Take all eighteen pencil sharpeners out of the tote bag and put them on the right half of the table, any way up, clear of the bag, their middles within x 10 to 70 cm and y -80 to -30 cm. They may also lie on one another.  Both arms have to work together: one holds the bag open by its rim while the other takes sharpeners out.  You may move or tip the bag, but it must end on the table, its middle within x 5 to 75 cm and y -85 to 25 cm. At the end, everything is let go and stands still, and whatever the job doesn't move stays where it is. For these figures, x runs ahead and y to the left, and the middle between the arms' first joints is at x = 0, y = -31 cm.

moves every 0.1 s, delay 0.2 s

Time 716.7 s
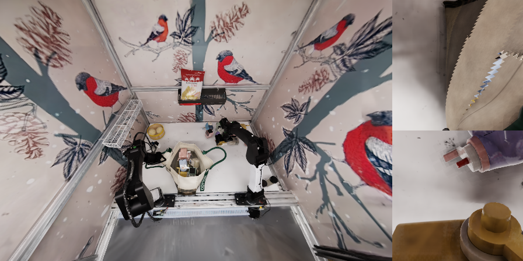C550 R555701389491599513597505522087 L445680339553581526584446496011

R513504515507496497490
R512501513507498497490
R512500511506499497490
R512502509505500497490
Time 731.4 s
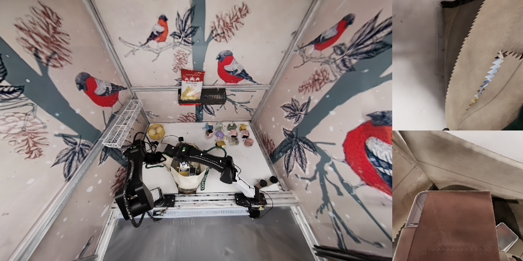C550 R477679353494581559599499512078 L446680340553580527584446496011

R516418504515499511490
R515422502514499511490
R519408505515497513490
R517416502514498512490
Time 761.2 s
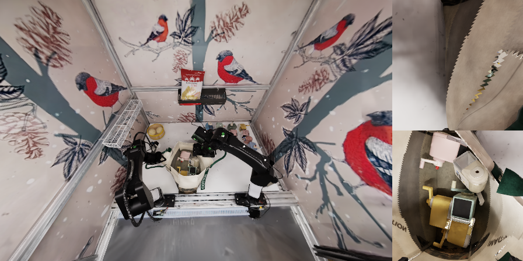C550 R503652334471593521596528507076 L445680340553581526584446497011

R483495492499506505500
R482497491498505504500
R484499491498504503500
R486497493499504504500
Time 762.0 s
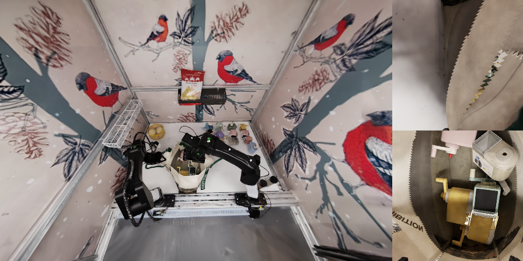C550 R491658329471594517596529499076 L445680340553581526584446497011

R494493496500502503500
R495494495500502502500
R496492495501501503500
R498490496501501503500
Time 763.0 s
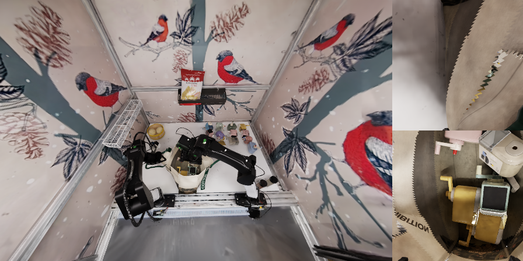C550 R488660328471595516596529497076 L445680340553581526584446497011

R501490499
R502492499
R503494500
R503495500
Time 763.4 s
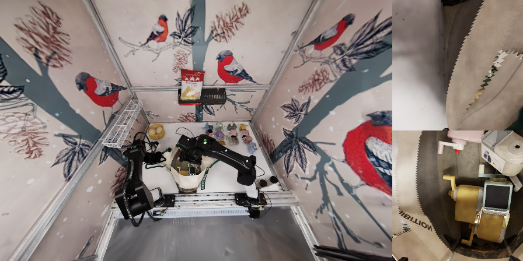C550 R487659328470594516595531496076 L445680340553581526584446497011

R502497500
hold
hold
hold
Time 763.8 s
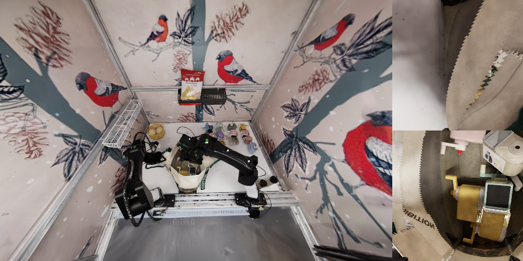C550 R488657328469593517595532496076 L445680340553581526584446497011

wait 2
R504516499497500495500
R507531498494499490500
R510545498491499486500
R510551497488499485500
R509556496487498484500
R507561498488498485500
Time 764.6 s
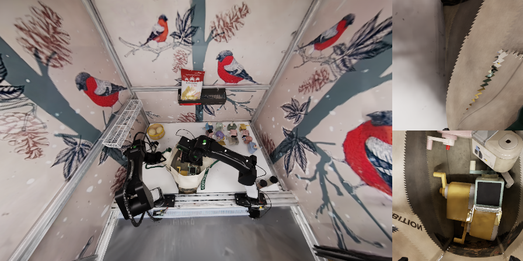C550 R490662326475596513597525496076 L445680340553581526584446497011

R505563498489498487500
R501562498491498490500
R497559502494499495500
R496557505496499498500
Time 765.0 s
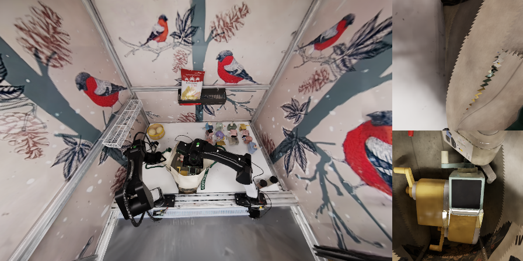C550 R494677325489599504599511494076 L445680340553581526584446497011

R496544505497499499500
R494528506
R493517505
R496525503
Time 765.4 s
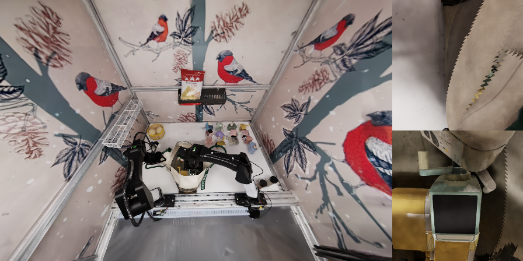C550 R494691326493600501600507494076 L445680340553581526584446497011

R499532501497499499500
R500534501497500498500
R498530501
R497527502
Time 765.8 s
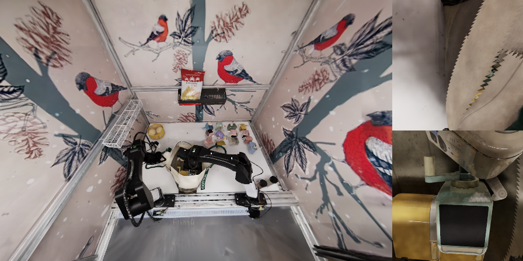C550 R493695326492600501600509495076 L445680340553581526584446497011

R499527501
R500527500497500498500
R501528500497500498500
R501527500497500497500
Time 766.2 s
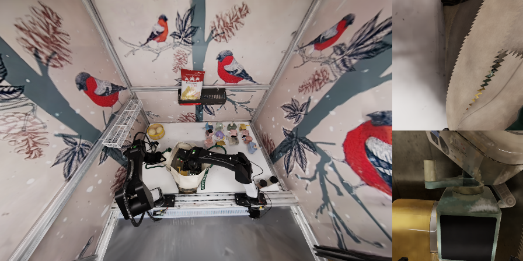C550 R492698327490599502599510495076 L445680340553581526584446497011

R501528500497500497500
R501524500497500497500
R503522499496500497500
R503520499496500497500
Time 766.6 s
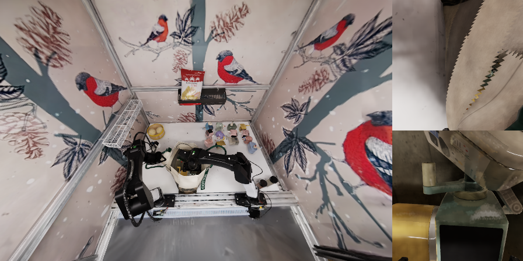C550 R491701327489599502599511495076 L445680340553581526584446497011

R504519499496500496500
R505519499497500496500
R505519499497500496460
R504516499497500497460
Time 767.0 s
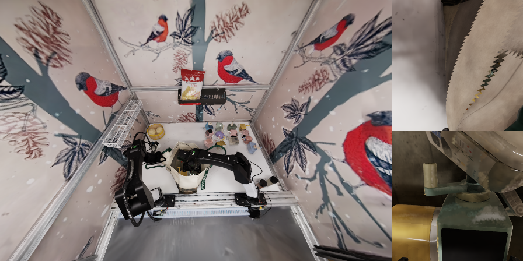C550 R491701327489599502599511495076 L445680340553581526584446497011

R501510499498499499460
R498509499499499500460
R498508500499499500460
R499508500499499499460
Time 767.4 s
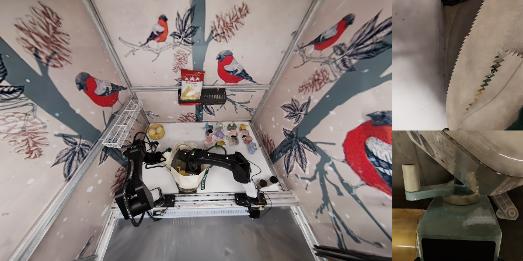C550 R493704327492600500600508494054 L445680340553581526584446497011

R498508500
R499508500
R499508500
R499508500
R498508500
R498508500
R499508500
R498508500
R499493500
R500478500
R499458501500500502490
R499438501502500505490
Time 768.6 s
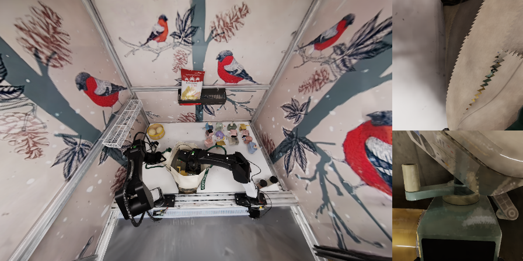C550 R493704327493600500600507495054 L445680340553581526584446497011

R499419501504500509490
R499408500506500512490
R501425499505500511490
R508422498506499512490
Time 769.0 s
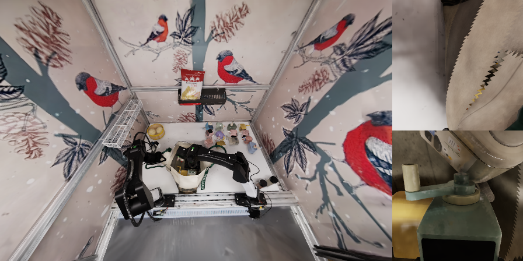C550 R492692327492600499600508495054 L445680340553581526584446497011

R516421497507498511490
R520411500510495515490
R518426500509495513490
R523423503511494515490
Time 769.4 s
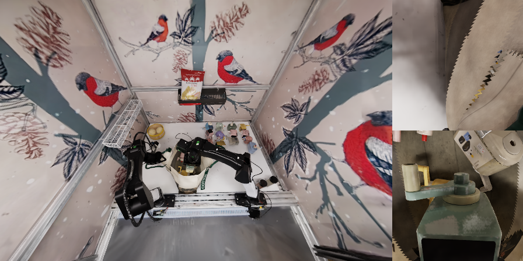C550 R490674328481598504598519496054 L445680340553581526584446497011

R533426509514493514490
R541424514518492515490
R536437511515494512490
R537450511514496509490
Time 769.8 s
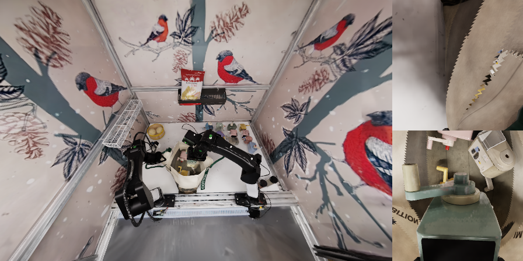C550 R496656331469595510595531504054 L445680340553581526584446497011

R537467512512497504490
R540474515512498503490
R545475517512501502490
R547473518513502503490
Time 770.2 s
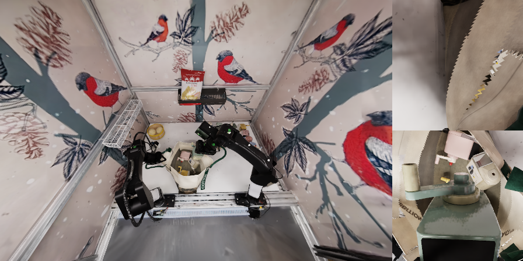C550 R507645335463591518593536510054 L445680340553581526584446497011

R545473518514502503490
R544477518513503502490
R543478520513503501490
R542479520513504501490
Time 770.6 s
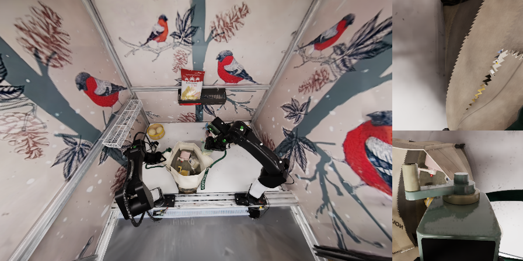C550 R521643341466591524594533508054 L445680340553581526584446497011

R542479520513504500490
R543479519513505499490
R543479518513505499490
R544483517512505498490
